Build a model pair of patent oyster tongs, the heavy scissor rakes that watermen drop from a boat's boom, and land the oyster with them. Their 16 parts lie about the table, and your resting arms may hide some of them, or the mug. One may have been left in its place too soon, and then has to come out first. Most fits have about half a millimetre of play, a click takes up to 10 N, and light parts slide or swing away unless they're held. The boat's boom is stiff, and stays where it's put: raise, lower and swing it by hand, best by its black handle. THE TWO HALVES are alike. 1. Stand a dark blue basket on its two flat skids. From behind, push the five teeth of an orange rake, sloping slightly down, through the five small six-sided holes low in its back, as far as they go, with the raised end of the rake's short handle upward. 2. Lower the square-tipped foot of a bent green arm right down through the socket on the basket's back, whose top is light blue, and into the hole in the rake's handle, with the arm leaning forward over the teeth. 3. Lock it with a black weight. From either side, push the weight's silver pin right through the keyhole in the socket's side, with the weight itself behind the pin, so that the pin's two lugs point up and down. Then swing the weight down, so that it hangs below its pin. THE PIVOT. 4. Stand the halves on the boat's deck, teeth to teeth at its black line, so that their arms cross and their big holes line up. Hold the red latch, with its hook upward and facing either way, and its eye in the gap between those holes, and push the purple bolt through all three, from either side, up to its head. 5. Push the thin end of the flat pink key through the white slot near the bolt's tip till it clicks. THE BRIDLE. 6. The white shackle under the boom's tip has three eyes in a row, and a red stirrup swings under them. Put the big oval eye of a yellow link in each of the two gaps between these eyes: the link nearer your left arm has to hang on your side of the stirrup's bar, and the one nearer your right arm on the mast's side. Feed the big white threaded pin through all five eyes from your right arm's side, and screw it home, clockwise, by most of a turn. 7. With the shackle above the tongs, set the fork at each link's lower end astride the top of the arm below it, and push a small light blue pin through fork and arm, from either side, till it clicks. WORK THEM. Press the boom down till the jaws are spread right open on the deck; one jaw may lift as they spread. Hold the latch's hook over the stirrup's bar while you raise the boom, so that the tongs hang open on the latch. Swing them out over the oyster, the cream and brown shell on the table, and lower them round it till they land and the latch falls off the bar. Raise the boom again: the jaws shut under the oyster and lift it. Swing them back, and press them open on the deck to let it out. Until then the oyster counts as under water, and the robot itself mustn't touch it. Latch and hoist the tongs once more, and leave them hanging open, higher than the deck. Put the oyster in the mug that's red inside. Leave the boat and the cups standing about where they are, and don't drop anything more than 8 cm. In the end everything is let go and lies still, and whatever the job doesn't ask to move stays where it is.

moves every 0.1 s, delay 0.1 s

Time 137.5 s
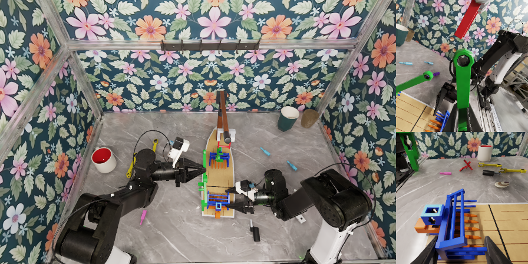C551 R527711340404527506506501600055 L508668347600500505505449414012

L523499500506508498490
L525503505504504499490
L525506510
L524507512
L519507515500496500490
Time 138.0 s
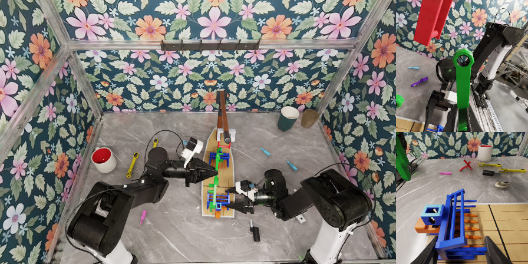C551 R527711340404527506506501600055 L518667344600498492492456411012

L516508517500495500490
L514508517499494500490
L510507516499495500490
L507507515500495500490
L505508516500495500490
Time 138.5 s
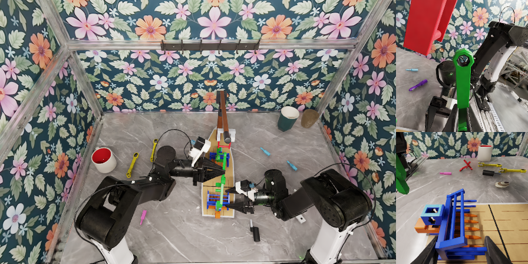C551 R527711340404527506506501600055 L523668346600498491491456411012

L505509517500495500490
L504511518500495500490
L503511518500496500490
L502508516500496500490
L502506514500496500490
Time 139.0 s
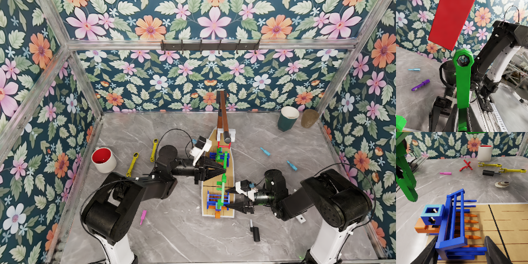C551 R527711340404527506506501600055 L524670348600498492492455411012

L501504511500496500490
L501504511500496500490
L501505511500496501490
L501505511500496501490
L501505509500496501490
L501506507499497501490
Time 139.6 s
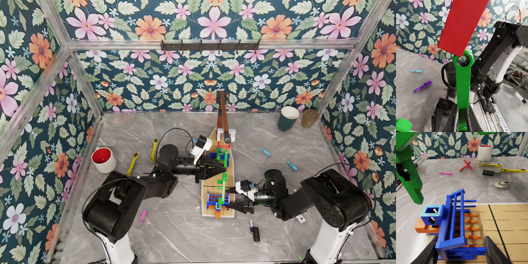C551 R527711340404527506506501600055 L524670350600498493493457410012

L500505504
L500503502
hold
hold
hold
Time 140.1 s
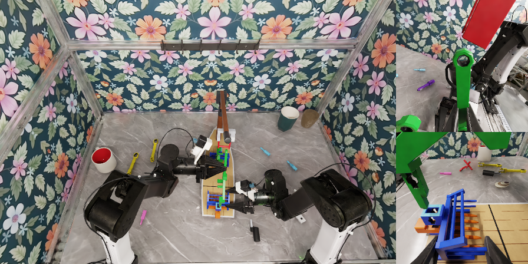C551 R527711340404527506506501600055 L525672351600498495495456410012

hold
L499500499
L497500500503501500490
L497500499
L498500499
L498500499
L498500499
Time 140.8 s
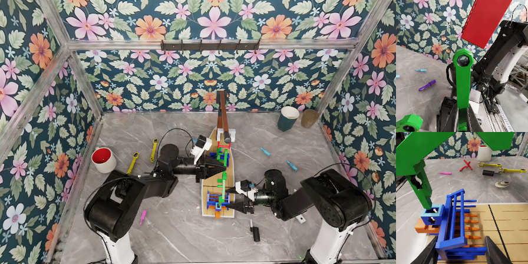C551 R527711340404527506506501600055 L524672351600499496495458410012

L498500499
hold
hold
hold
hold
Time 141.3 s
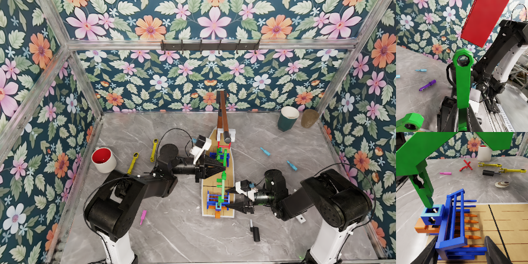C551 R527711340404527506506501600055 L524672351600499495495458409012

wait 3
L501501500
L501503500
L501505500
L501507500
L500507499
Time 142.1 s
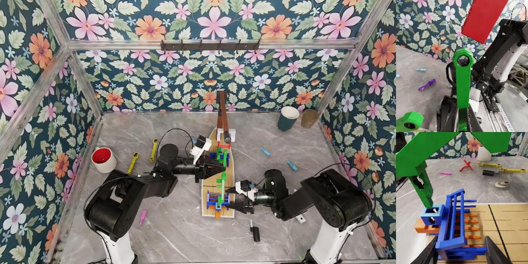C551 R527711340404527506506501600055 L524672351600499495495458410012

L500507499
L500508498
L500510498
L500511498
L500512497
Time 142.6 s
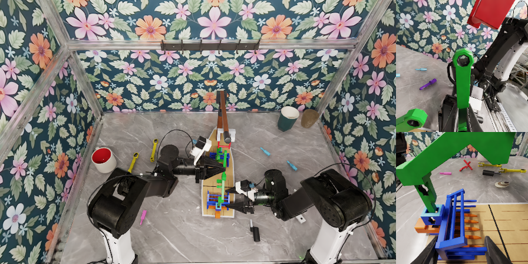C551 R527711340404527506506501600055 L524674352600499495495458409012

L500511497
L500510497
L500509497
L500507497
L500506497
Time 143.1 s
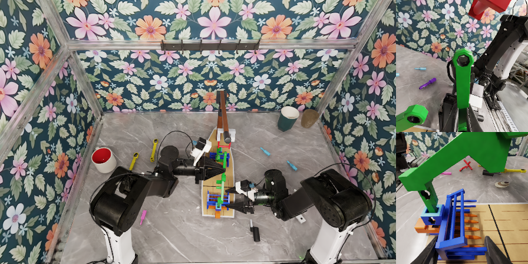C551 R527711340404527506506501600055 L524675352600498493493459409012

L500507497
L500506498
L500504499
L500503500
hold
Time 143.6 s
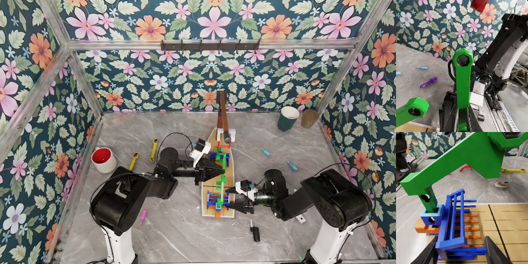C551 R527711340404527506506501600055 L524677351600498495495458409012

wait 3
L500501499
L501503499
L501504499
L501505499
L501505500499500500490
L501505500
L501505500
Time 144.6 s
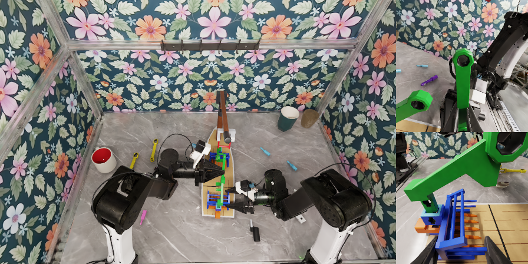C551 R527711340404527506506501600055 L524679351600499496496457410012

L501504501499501500490
L501504501498501500490
L500504502
L501504502498501500490
L501504502
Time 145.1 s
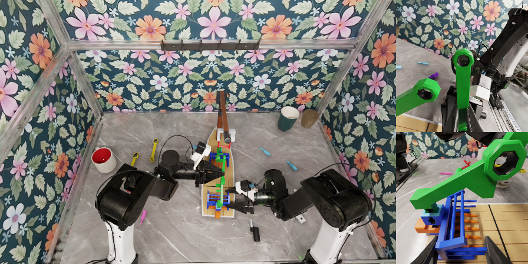C551 R527711340404527506506501600055 L524682352600499496496456410012

L501505501498501500490
L501507502
L501508502
L501509502498501500490
L501509502
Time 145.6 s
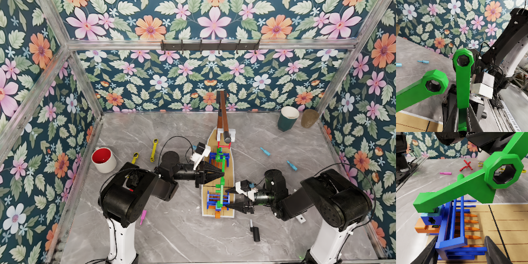C551 R527710340404527506506501600055 L524684352600499496496454411012

L501509501498501500490
L501506501
hold
hold
hold
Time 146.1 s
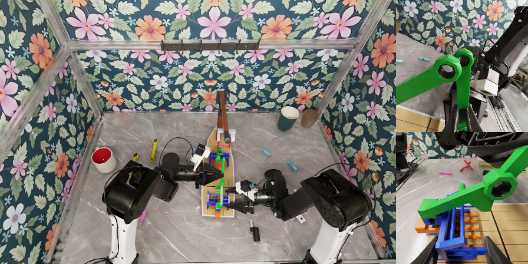C551 R527710340404526505506501600055 L524687353600499496496452412012

L501500500500501500514
L501500500500501500514
L501500500500501500512
L501498500
L501496500
